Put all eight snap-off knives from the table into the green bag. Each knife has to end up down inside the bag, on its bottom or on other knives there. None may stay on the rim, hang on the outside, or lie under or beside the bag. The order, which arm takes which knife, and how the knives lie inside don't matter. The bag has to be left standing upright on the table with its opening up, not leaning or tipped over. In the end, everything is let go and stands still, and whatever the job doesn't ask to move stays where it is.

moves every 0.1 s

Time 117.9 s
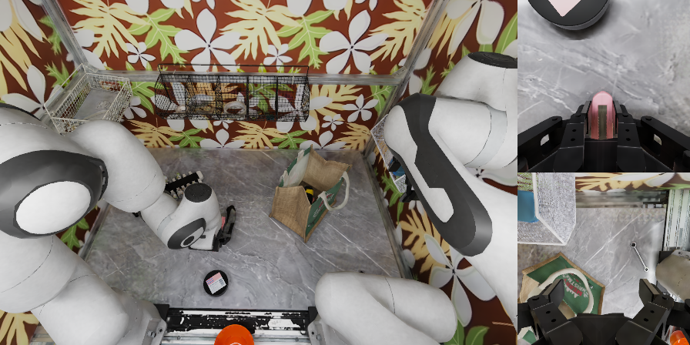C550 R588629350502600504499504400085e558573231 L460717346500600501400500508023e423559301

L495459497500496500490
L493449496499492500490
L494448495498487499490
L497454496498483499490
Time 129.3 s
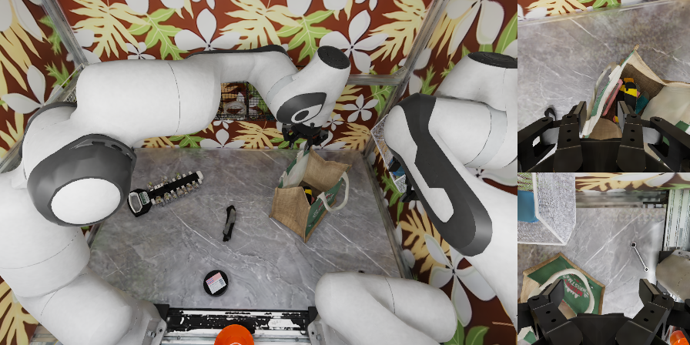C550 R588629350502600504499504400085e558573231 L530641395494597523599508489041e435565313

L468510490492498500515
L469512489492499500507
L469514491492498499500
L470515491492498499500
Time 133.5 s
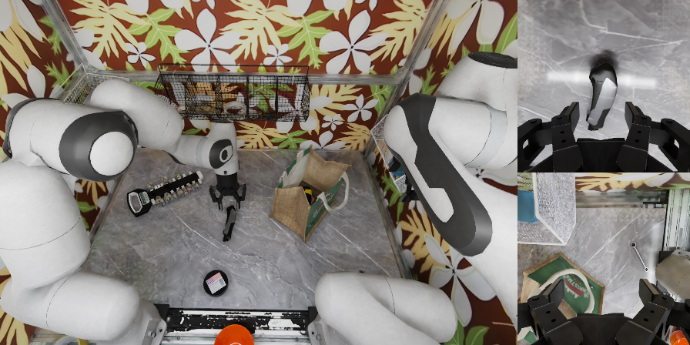C550 R588629350502600504499504400085e558573231 L473708378503591459600500508052e424570329

L502510502
L501510501
L500512500
L500512501
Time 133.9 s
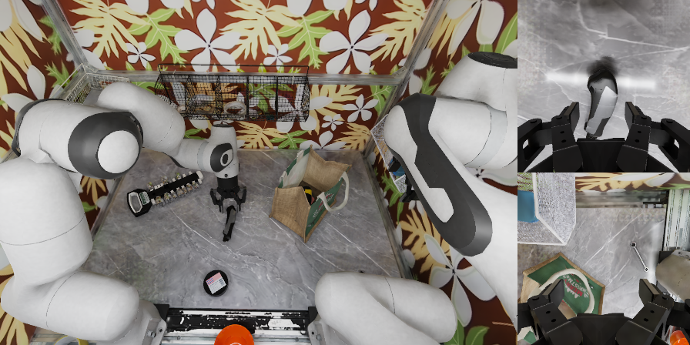C550 R588629350502600504499504400085e558573231 L473713378503591459600500509052e425572331

L501507501
L501506501
L501506501
L500508501
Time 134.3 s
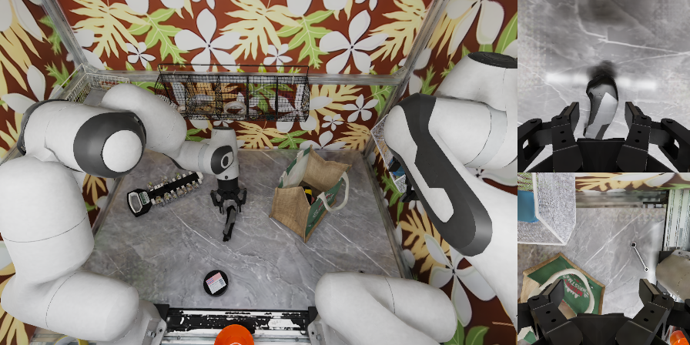C550 R588629350502600504499504400085e558573231 L473715378503591459600500509052e425573333

L500508500
L501508500
L501508501
L501505501
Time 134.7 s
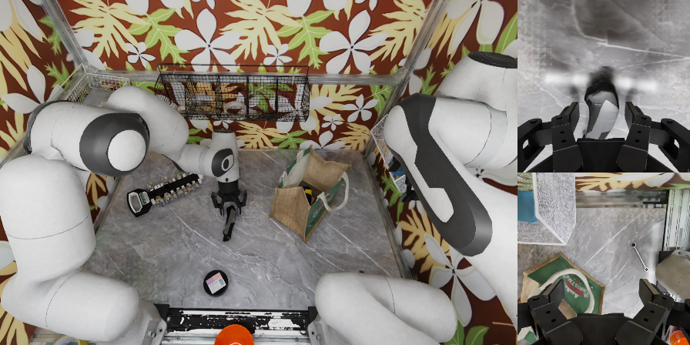C550 R588629350502600504499504400085e558573231 L473718378503591459600500509052e426575334

hold
hold
hold
hold
L500500500500499500460
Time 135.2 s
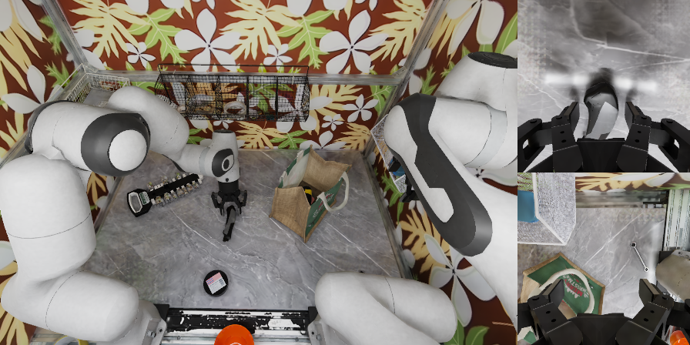C550 R588629350502600504499504400085e558573231 L473718379503591459600500509051e426575334

L499500500500499500460
L500500500500500500460
L500500499500500500460
L500500499500500500464
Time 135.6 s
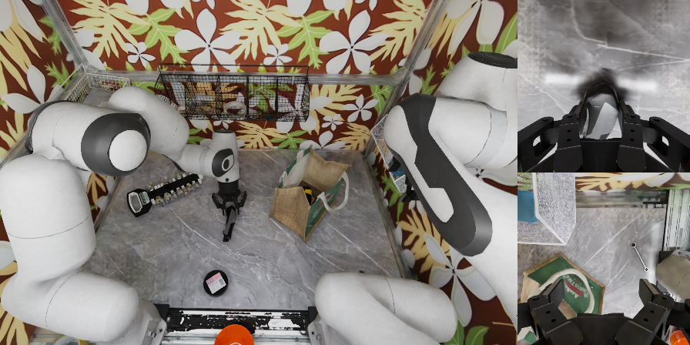C550 R588629350502600504499504400085e558573231 L473718379503591459600500509036e426575334

L500500500500500500464
L500500500500500500464
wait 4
L500490500
L500480500
L501462500
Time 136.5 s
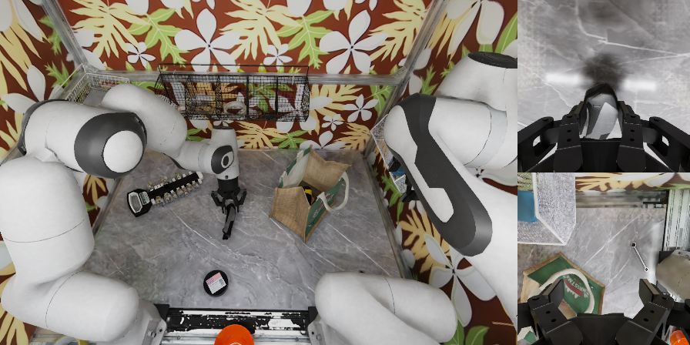C550 R588629350502600504499504400085e558573231 L473713379503591460600500509036e425572330

L503453500502500500490
L507447500504501500490
L510447499505501501490
L515449500506501501490
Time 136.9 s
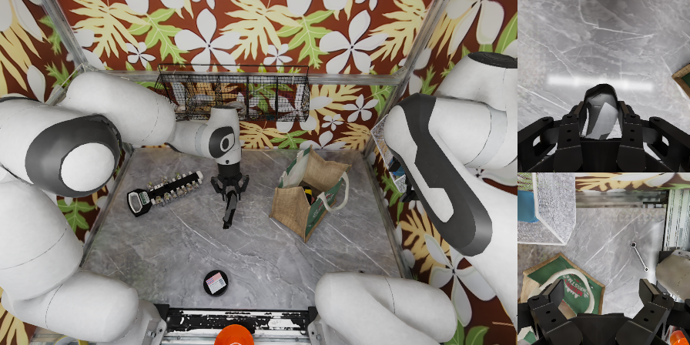C550 R588629350502600504499504400085e558573231 L476690380503594466600500508036e423563317

L518451503507501501490
L521452504507501502490
L523453504508501502490
L528456505508501502490
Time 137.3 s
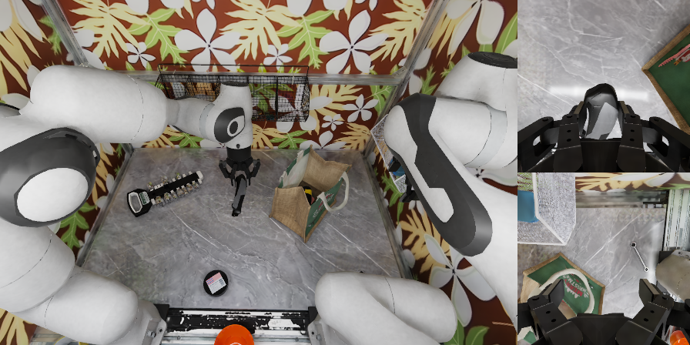C550 R588629350502600504499504400085e558573231 L486670381501597478600500506036e422559306

L530458505508501502490
L534461507508501502490
L537463508509501502490
L536469507508501502490
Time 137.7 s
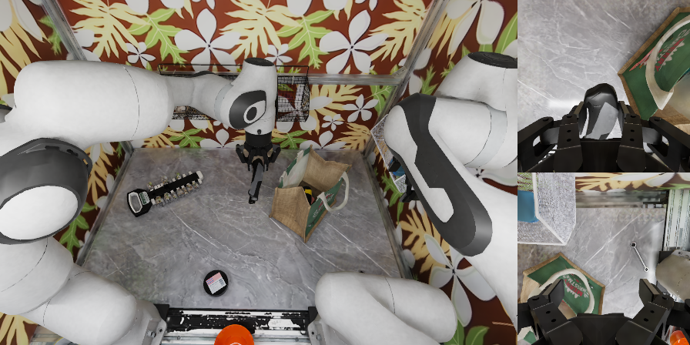C550 R588629350502600504499504400085e558573231 L501653383499600490600501504036e424559303

L536475507507500501490
L532482508505500501490
L529485508505501501490
L528487507505501502490
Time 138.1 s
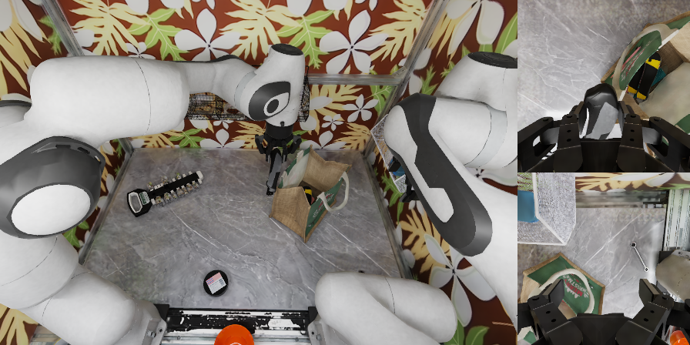C550 R588629350502600504499504400085e558573231 L515645386498600499600502503036e428561307

L529488506505500501490
L531489506504500501490
L531490507504500501490
L532492508504500501490
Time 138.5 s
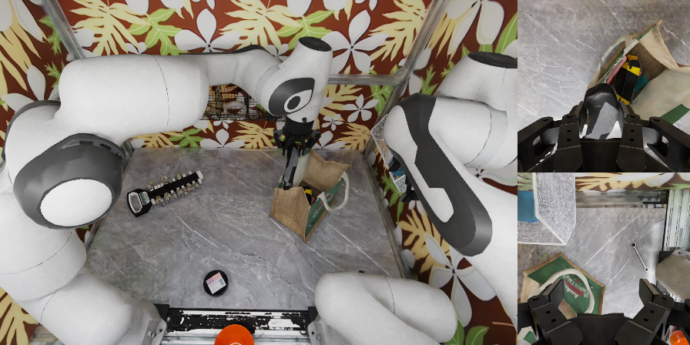C550 R588629350502600504499504400085e558573231 L528640388498600506600502503036e434564312

L532494507504500501490
L529495507503500501490
L525496507503500501490
L515497505
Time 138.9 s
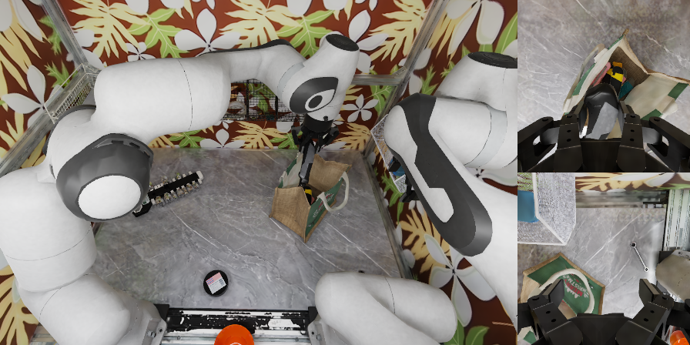C550 R588629350502600504499504400085e558573231 L539638390497599510600503502036e441569317

L509499503
L508499503
L511499504501500500490
L512500503
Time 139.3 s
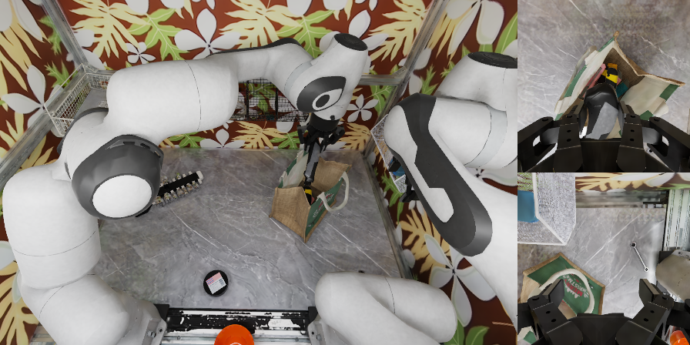C550 R588629350502600504499504400085e558573231 L543638391497599511600502502036e443572319

L510500503
L508499504501499501490
L507500504
L507500502
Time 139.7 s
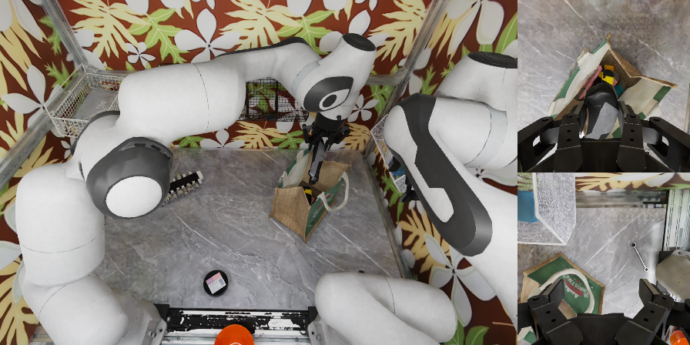C550 R588629350502600504499504400085e558573231 L546638391497599512600503502036e446574320

L507500502
L507500503
L505500503
L502500502
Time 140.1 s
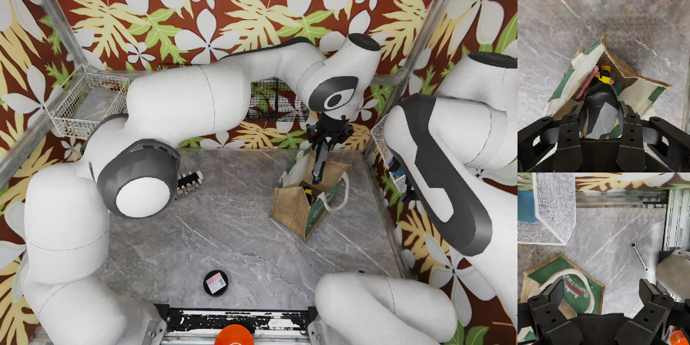C550 R588629350502600504499504400085e558573231 L549638392497599511600503502036e448576321

hold
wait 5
L500510500
L500520499
L500532499501501499490
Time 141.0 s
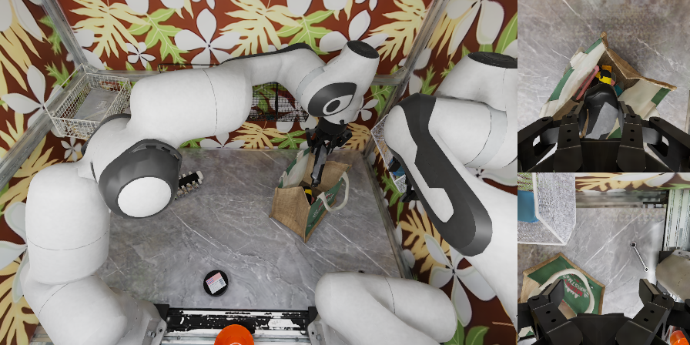C550 R588629350502600504499504400085e558573231 L549644392496599512600504502036e448576322

L500535500
L498534500
L499533500
L500534501
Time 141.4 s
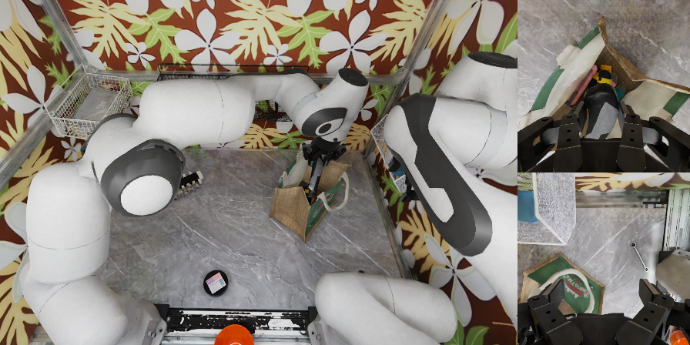C550 R588629350502600504499504400085e558573231 L548658391497599512600503502036e448577323

L500535501
L500534501
L501533500
L501534500
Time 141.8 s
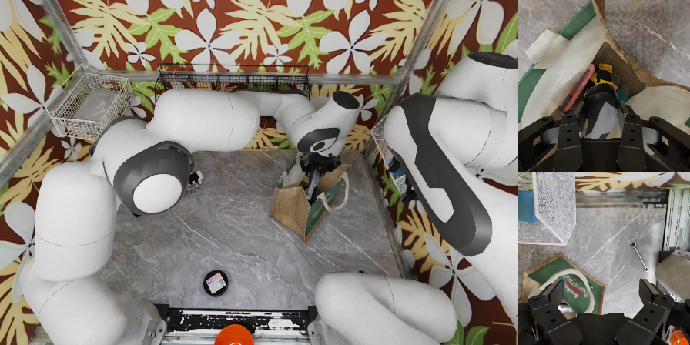C550 R588629350502600504499504400085e558573231 L548673392497599512600503502036e450580325

L500535500
L500530500
L500526500
L500513500
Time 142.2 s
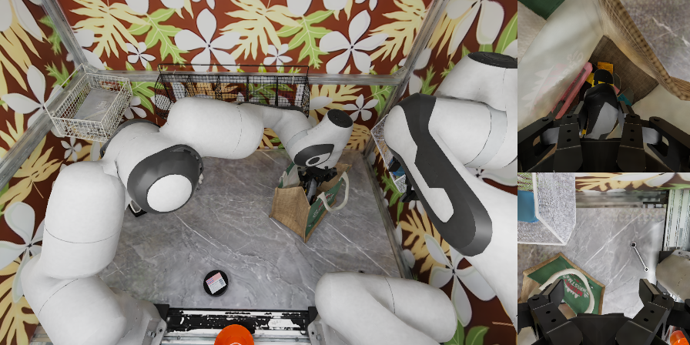C550 R588629350502600504499504400085e558573231 L548685391497599512600503502036e452583327

L500509501
L500507500
L500512500
L500513500
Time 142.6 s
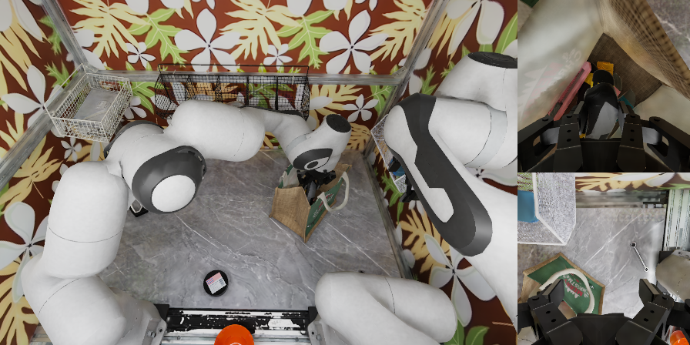C550 R588629350502600504499504400085e558573231 L548689392497599512600503502036e453585328

L500511501
L500510500
L500509499
L500508499
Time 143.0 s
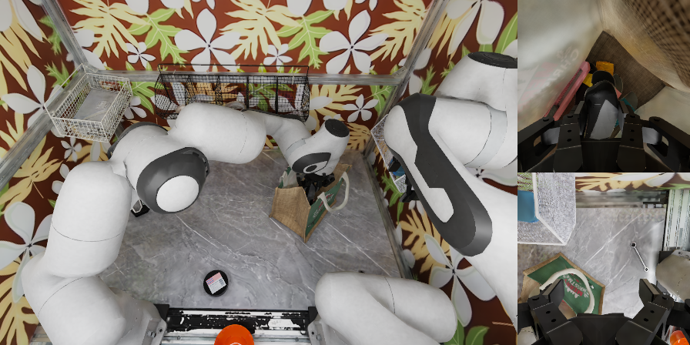C550 R588629350502600504499504400085e558573231 L548693392497599512600503502035e454586329

L500507500
L500508500
L500506500
L500503500500500500514
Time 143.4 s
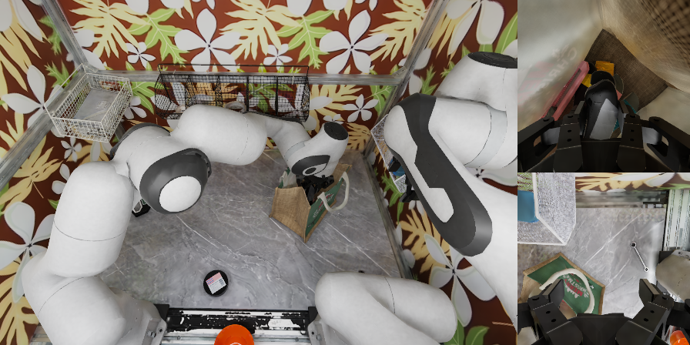C550 R588629350502600504499504400085e558573231 L548695392497599512600503502035e455587329

L500500500500500500511
L500499500500500500512
L500500500500500500507
hold
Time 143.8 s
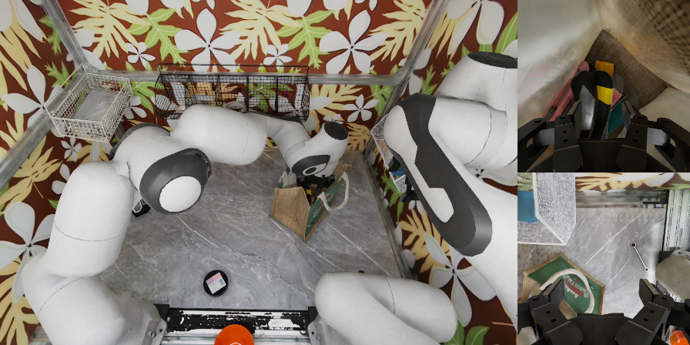C550 R588629350502600504499504400085e558573231 L549695392497599512600503502047e455587329

hold
hold
hold
L500490500
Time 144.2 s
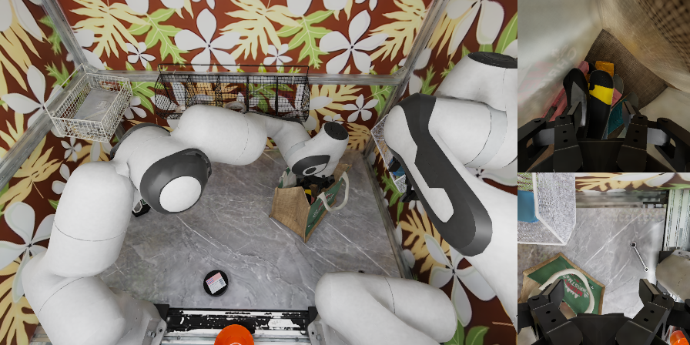C550 R588629350502600504499504400085e558573231 L549694392497599512600503502047e454586329

L500480500
L499463499
L499453498
L499447499
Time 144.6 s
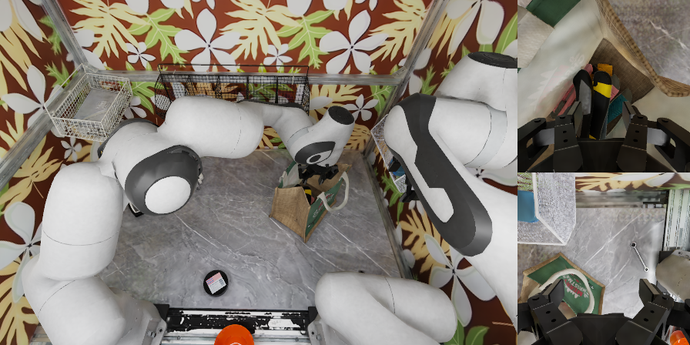C550 R588629350502600504499504400085e558573231 L548678392497599513600503502047e452581325

L499447499
L500448499
L500448499
L500449499
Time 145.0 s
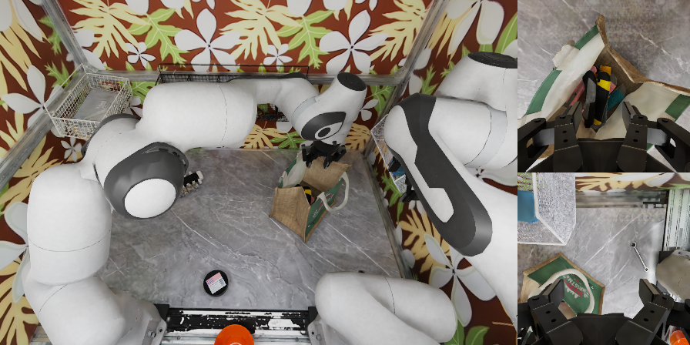C550 R588629350502600504499504400085e558573231 L548656392497599513600503502047e449577321

L500451499
L500464499
L500475499
L500491499
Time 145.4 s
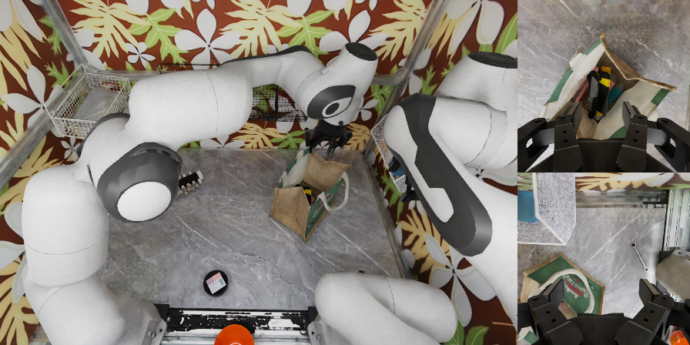C550 R588629350502600504499504400085e558573231 L548642392497599513600503502047e449575320

L500497500
L500501500
hold
hold
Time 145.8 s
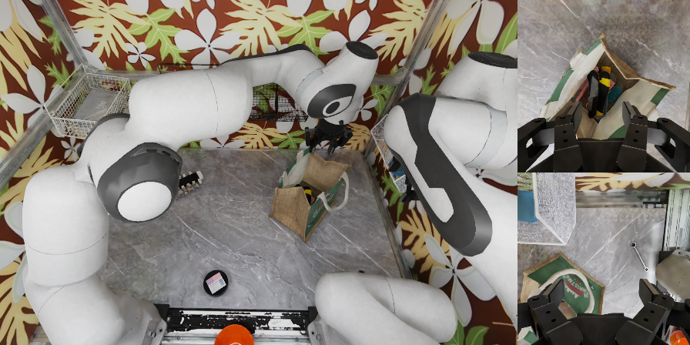C550 R588629350502600504499504400085e558573231 L548642392497599513600503502047e449575320

hold
hold
hold
hold
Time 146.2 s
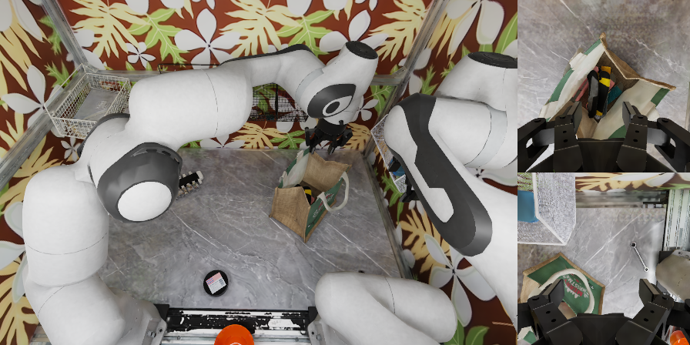C550 R588629350502600504499504400085e558573231 L548642392497599512600503502047e449575320

hold
hold
hold
hold
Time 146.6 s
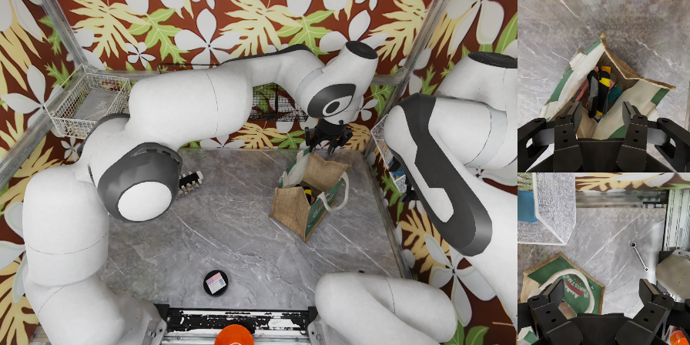C550 R588629350502600504499504400085e558573231 L548642392497599512600503502047e449575320

done
